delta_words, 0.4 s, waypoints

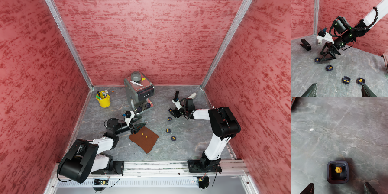R 246 833 552, -43 72 55, 79 1 61, 57. L -19 681 370, 92 2 39, 38 -18 -91, 54. Camera 870, 1 77 64, 100 -1 0

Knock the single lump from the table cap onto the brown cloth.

R left 9 down 22 away 11 tipaway 0 open 1 L right 0 tipaway 0
